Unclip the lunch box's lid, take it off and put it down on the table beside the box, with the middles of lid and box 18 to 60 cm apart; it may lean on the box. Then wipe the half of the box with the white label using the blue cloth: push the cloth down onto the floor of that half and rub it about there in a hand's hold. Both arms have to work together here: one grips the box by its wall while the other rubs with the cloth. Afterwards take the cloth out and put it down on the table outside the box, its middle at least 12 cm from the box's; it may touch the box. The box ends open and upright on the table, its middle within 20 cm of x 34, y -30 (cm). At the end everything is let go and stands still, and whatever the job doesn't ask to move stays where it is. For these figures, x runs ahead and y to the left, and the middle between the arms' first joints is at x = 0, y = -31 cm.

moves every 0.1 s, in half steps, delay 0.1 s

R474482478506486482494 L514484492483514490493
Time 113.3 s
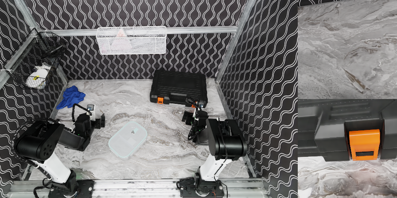C551 R563703389506545589598514486093 L418700388499538593599513496093

R446466458509472464494 L528468482468526481493
R423446442516460450491 L540446477456536472488
R419422445524454442494 L551444474448544468492
R426424445525456438490 L557480458433548466488
R429436440520458435493 L559508441423552466492
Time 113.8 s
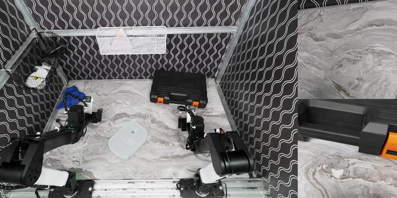C551 R550696380494539592600495508081 L422687389517548586598501480078

R428454436516458434490 L561514432421552465491
R429468434513460432494 L562504430424554464495
R430482431513460430494 L565504431426554463500
R432494431510462429500 L564506428428554463500
R437500432512462429500 L561504426430552462500
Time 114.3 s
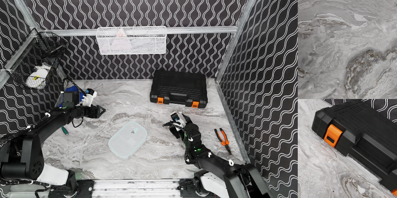C551 R534685369478529593586461532070 L429685384545569557588474461068

R437504434512464429500 L559498427434552461500
R439512433512464429500 L556492430436550459500
R440516435514464428500 L554488430436550459500
R442512437517466429500 L554484430435548457500
R441504441520466433500 L552480429435548457500
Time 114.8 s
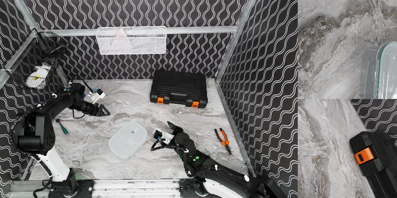C551 R516684353459533585546427550068 L439687377570571508566440454068

R438494444522466434500 L553474426437544457500
R437482448525466438500 L553468426437540458500
R435480449528464439500 L543462437452526467500
R435488449526464440500 L529458451467514476500
R435490449526464440500 L516458465479504483500
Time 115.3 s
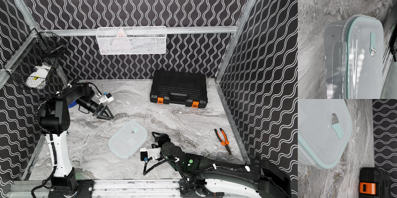C551 R500686339449542575498412548068 L446689370578555470543418462068

R433486447526462442500 L511462479484500488500
R456482468520476460500 L511468485487498489500
R483484490515490478500 L510472489487496491500
R503488505510500489500 L508476490490496492500
R506488507507502494500 L504484491490498494500
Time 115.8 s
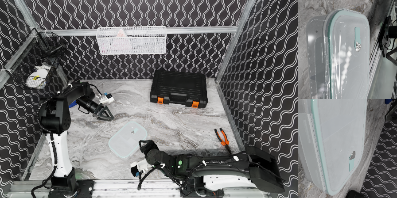C551 R489686330446550568464414535068 L447685368580549467538414465068

R502484506506502498500 L502490493493498498500
R502482506506502500500 L500492494494500500500
R499482504504502501500 L500496492494500502500
R497484503 L498498492494500502500
R497488503 L498498492492500502500
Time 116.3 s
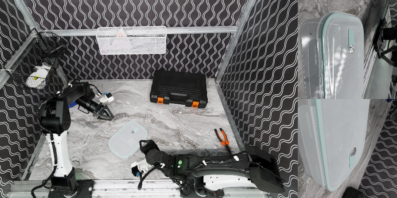C551 R490685331448550569462414534068 L448684368582547467536413466068

R498494501 L498498492492500502500
L500498492494500502500
L498498492494500502500
L498498492494500502500
L498498492494500502500
L500498492494500502500
L500498492494500502500
L498498492494500502500
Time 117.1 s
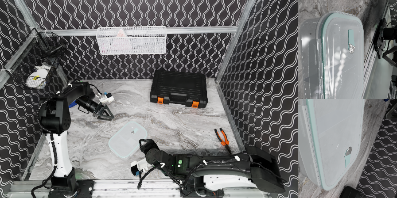C551 R490684331448549570463413533068 L448684368582547467536413466068

L498498492494500502500
L498498492
L500498492
L498498492
L498498492
L498498492
L500498492
L500498492
R495528503510510506500 L503518489492494494500
R489558507517518510500 L506540484490486486500
R490568509519520510500 L510544489494482483500
R490568517523526517500 L515552509506476476500
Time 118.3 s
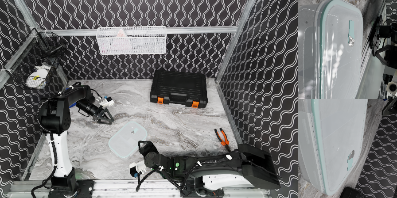C551 R489691331450548573461413531068 L448687362583542463536409478068

R482542525528530530500 L519562532523470471500
R479514522523526533500 L515554543533474475500
R477494529517520533500 L518552547537474476500
R468470535513514534500 L521550548541474477500
R475478529509510525500 L529548534538480480500
